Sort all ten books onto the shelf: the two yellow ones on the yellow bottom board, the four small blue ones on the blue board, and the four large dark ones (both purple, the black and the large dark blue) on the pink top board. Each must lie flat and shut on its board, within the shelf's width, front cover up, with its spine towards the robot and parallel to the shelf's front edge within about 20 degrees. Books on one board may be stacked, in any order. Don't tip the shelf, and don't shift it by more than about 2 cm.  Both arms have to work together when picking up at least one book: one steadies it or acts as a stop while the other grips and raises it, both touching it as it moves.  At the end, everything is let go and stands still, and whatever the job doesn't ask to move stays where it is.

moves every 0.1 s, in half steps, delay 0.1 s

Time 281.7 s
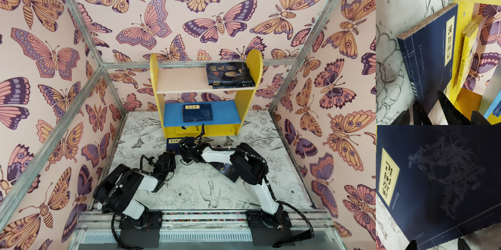C550 R487715372457576549548565441035 L478705364524546586499412547057

R513440542511508502500
R514430545512510503500
R513418546514510504500
R511422545516510505500
R505444515508504503500
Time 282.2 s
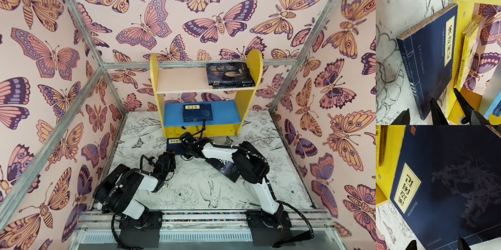C550 R489709378459575553545567441035 L478705364524546586499412547057

R495464485
R489468476
R486466477501494503500
R486464477501494503500
R487466480502494504500
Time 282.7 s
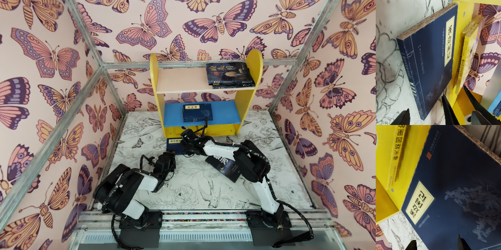C550 R491708381461574555544567441035 L478705364524546586499412547057

R488470485502496504500
R493484493
hold
R501510498
R501510498
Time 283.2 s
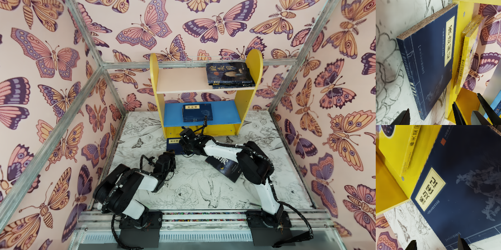C550 R489702379459572555544569443035 L478705364524546586499412547057

R500508500
R500508500
R500508500
R500508500
R500508500
R500508500
R500506500
R500506500
R500506500
R500506500
R500506500
R500506500
R500506500
R489518476 L482500498
R480530454 L463500498
R480532454 L464500496
R483538453 L479500491
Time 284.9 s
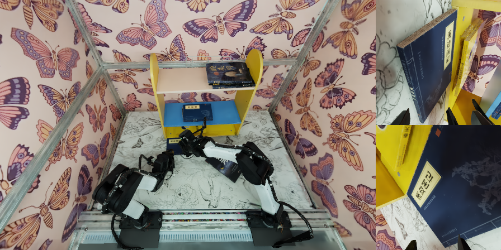C550 R488705375458573553545568442035 L475705365523546586498412548057

R487532468 L497502486499506502500
R494528480504508501500 L499504487
R499534487504506501500 L498504489
R502536494503506499500 L495504490
R506542499503506499500 L495502492
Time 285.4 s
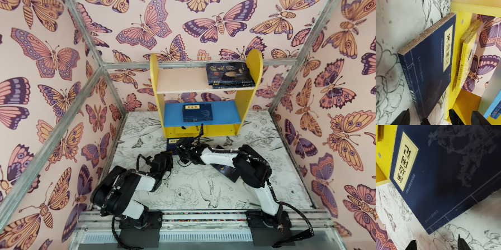C550 R484709368457573553546568443035 L474705364524546585499412548057

R506534499503506499500 L496502495
R506530499503506499500
R504524501503506499500
R503526499
R506530499
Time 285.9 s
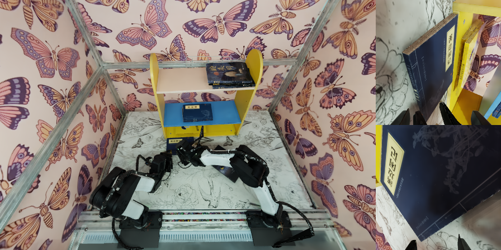C550 R484713368457573553544569442035 L473705363525547585500412548057

R507534497
R507532497
R506524499
R506518499
R506514499
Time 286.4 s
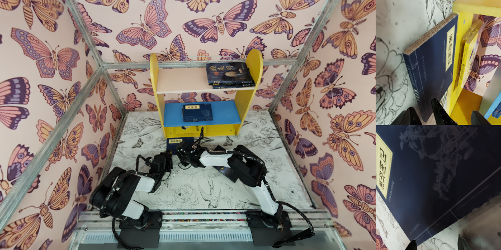C550 R484716368457573553544568442035 L473705363524547585500412548057

R507514497
R507516497
R507516497
R507514497
R504510498
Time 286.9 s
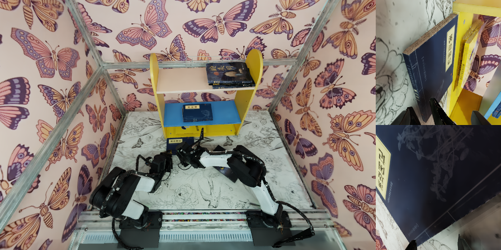C550 R484716368458572554544569442035 L473705363524547585500412548057

R506510499
R506510499
R506510499
R505510496
R504508501
R506508506
R504508512
R503506517
R501506520
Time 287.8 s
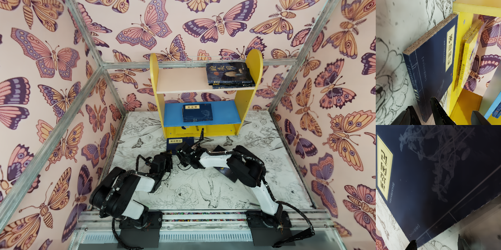C550 R484716369458571556543570443035 L473705363524547585500412548057

R502504523
R504504519496496495500
R506504520496496495500
R507504519496496495500
R507502519496496495500
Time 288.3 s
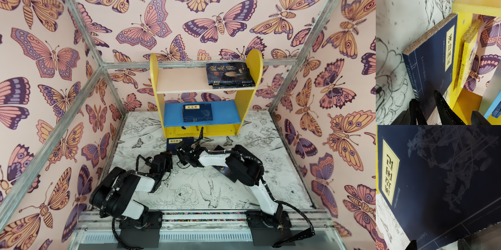C550 R483716371458571557542571443035 L473705364525546585500412548057

R506502516496496495500
R506502516498496496500
R506502516
R506502516
R506502516
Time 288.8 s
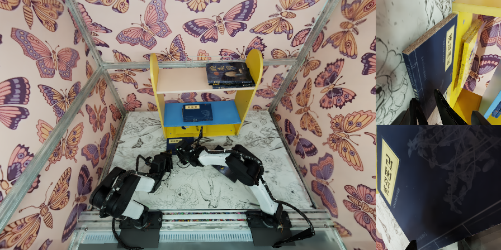C550 R483716371458572556543570443035 L473705364525546585500412548057

R506502516
R506502516
R506502516
R506500520
R506498523
R507494526
R505492529
R506488530
R507486533
R506484535
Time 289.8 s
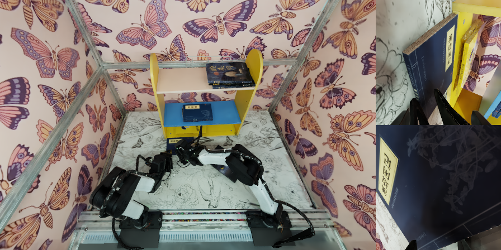C550 R483716371458573554545568442035 L473705364525546585500412548057

R506482535
R506476538
R506468542
R507458545
R505450547506502502500
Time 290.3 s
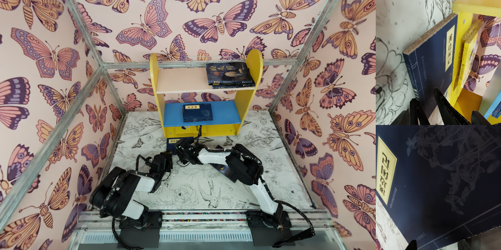C550 R483717371458575552547566441035 L473705364525546585500412548057

R506440549508504503500
R505428551509504504500
R506416554510506507500
R504404555512506508500
R504410555513506509500
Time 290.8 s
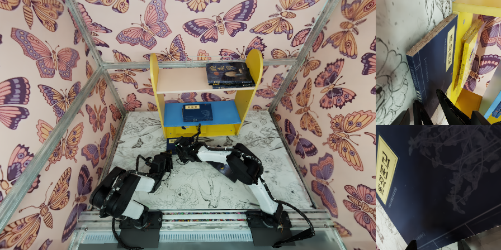C550 R483715371460578548549562439035 L473705364525546585500412548057

R504414555517506511500
R504420555518506512500
R504420555518506512500
R504420555518506512500
R504420555518506512500
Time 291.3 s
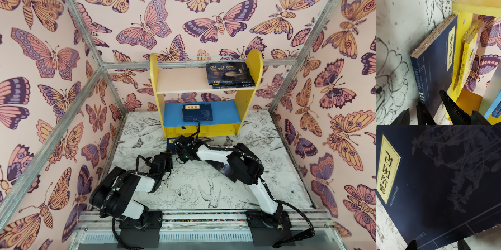C550 R483714372461579547550561439035 L473705364525546585500412548057

R504422553518506512500
R502426552518508512500
R502426552518508512500
R502426552520510513500
R502428552521510511500
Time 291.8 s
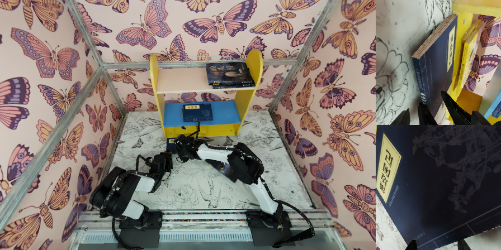C550 R483714372460580545551560438035 L473705364525546585500412548057

R502428552521510511500
R502428552521510511500
R502420552521510511500
R502410552521510511500
R502402552521510511500
R502398552520510513500
R503402550522510514500
R503408550522510514500
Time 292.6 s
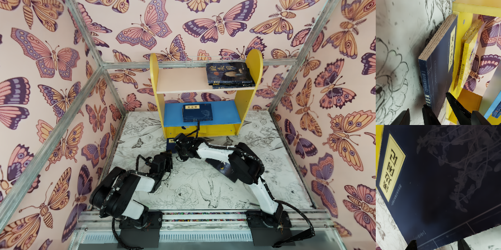C550 R483711372461580545551559438035 L473705364525546585500412548057

R503418550520510513500
R502426549521510511500
R503430547520508510500
R503430547520508513500
R503432547520510513500
